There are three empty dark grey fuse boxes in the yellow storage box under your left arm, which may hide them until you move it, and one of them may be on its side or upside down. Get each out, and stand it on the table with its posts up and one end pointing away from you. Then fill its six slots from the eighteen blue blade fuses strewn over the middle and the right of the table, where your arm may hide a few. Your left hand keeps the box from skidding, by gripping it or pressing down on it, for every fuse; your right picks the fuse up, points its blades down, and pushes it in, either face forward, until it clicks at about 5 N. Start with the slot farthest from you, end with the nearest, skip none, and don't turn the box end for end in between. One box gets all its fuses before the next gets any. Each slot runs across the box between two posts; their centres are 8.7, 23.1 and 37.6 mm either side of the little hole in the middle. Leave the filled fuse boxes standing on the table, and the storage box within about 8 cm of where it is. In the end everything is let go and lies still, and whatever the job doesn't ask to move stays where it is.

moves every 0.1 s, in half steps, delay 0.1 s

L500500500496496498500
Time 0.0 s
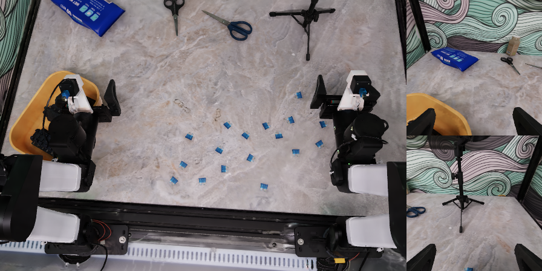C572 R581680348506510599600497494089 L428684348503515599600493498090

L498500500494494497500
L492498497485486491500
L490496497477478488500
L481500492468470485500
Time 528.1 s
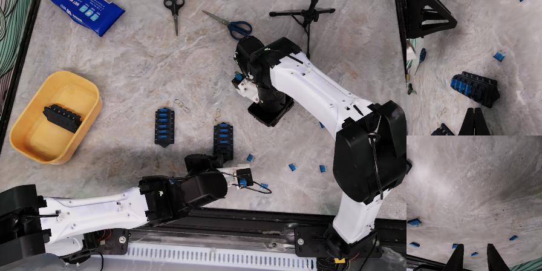C572 R544695327521598494566490574027 L507692303545564562520561423000

R579506526496432498507 L480486522443510494500
R577508525496432498505 L485490516439516492500
R574512521494432499500 L491496509437520492500
R572512519494434499500 L494502505435524492500
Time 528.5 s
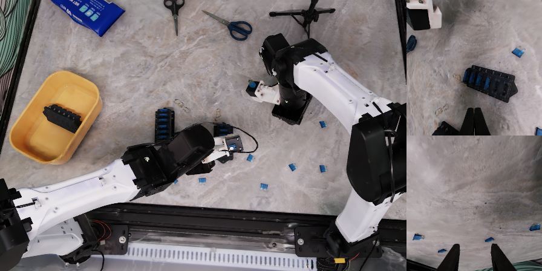C572 R557698330523597496543493590035 L502689314546575548525541412000

R566514514494434499500 L496508500433526493500
R561516510496434498500 L492510499431526493500
R555516503496434498500 L496506496433524491500
R548516499496434498500 L500502496433524489500
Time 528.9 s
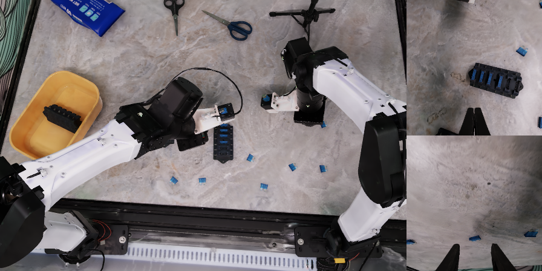C572 R568703330526597499516497599035 L499689322549584524523514404000

R538516496496436498500 L512506497433524489500
R530516495496440498500 L522510500431522489500
R520510496498450498500 L532514501430520487500
R512504501500462500500 L534516501430518487500
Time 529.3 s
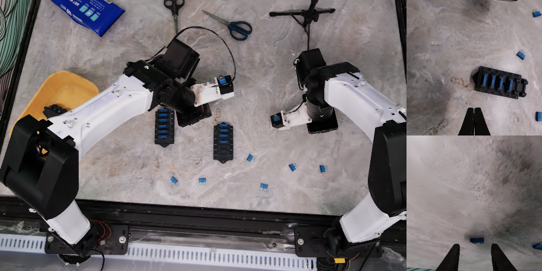C572 R574707327527596502488501599035 L501692331553585498518487403000

R507498505500476500500 L534514497432516487500
R505496508500486502500 L532510495434514486500
R505494506500492502500 L518500476449512489500
R506494501500494502500 L512502461457508490500
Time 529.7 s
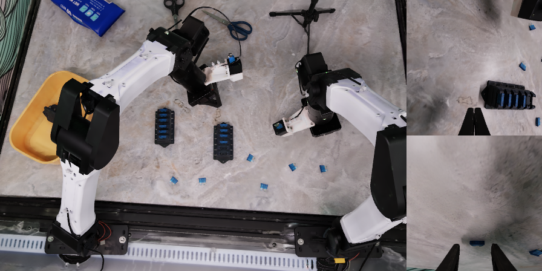C572 R575708327527596505476501597035 L508698340555580475512463408000

R504494500 L509504451465506491500
R504494500 L514500462473506491500
R504496500 L515506466477504492500
L515506466481504492500
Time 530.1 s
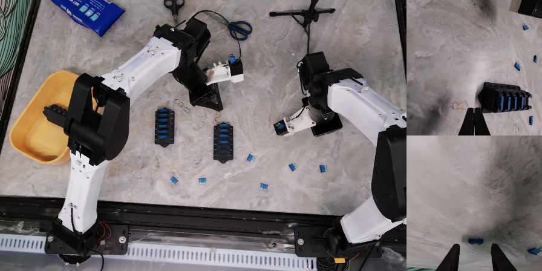C572 R575707328527596506475501597035 L508701338555576466510453412000

L513504467483502494500
L513504467485502493500
L513508465485502493500
L513508465485502493500
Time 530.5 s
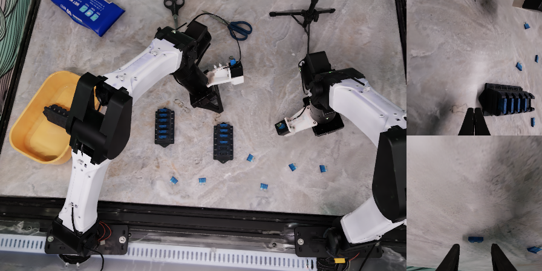C572 R576707328527596507474501597035 L508703337555576465510452413000

L513504467485502493500
L513500469487502493500
L513498471487500493500
L511496471485500493500
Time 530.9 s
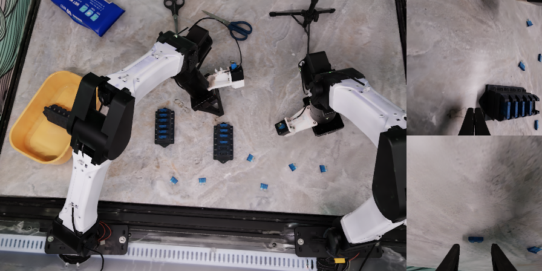C572 R576707328527596506474501597035 L509706336555576465509452413000

L511490473485500493500
L510486475487502493500
L509486473487502493500
L509486473487502493500
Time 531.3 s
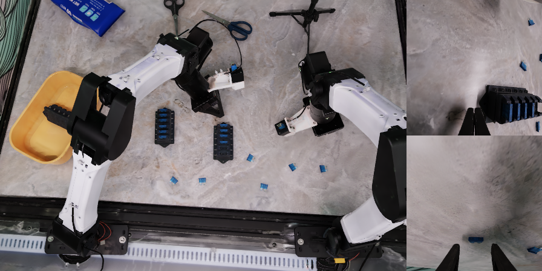C572 R576707328526596506474501597035 L509706335555575464510452413000

L508488475487500493500
L504490480489500495500
L501492486492500499500
L499492494
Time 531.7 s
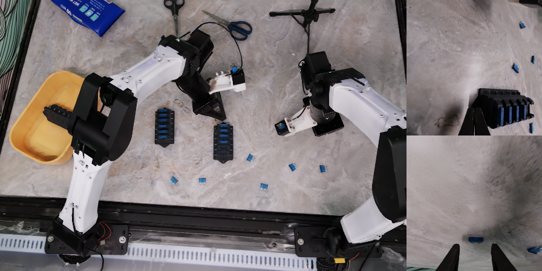C572 R576707328526596506474501597035 L510706333557572461508448415000

L500494498
L500494502
L500496504
L503496506
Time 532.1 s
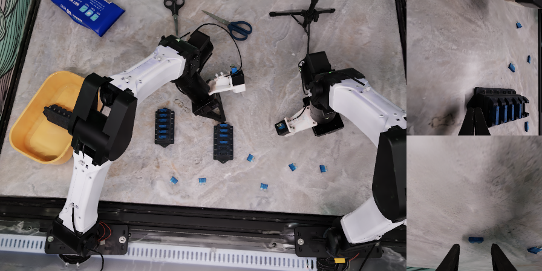C572 R576707328526596506474501597035 L510705331557571459508446416000

L503496506
L503496506
L500498504
hold
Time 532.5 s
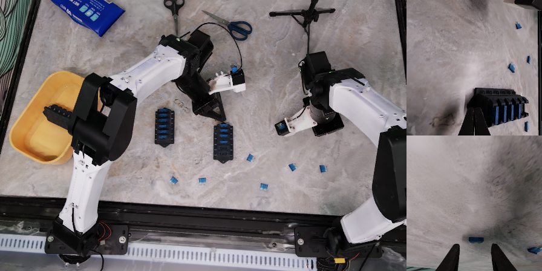C572 R576707328526596506474501597035 L510705332557571459508446416000

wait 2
L502500500
R500502500 L504500498500500498500
R498508500 L506500495
R498512500 L505500493498502496500
R498514504 L505502493
R497514506 L505504493496502496500
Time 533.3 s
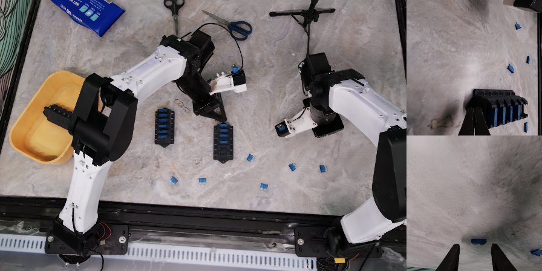C572 R576707327526596505474502597035 L511705331557571459507446416000

R497514508 L505506493
R497514508 L503510494
R497512508 L501514492494500499500
R497512506 L501518494494500501500
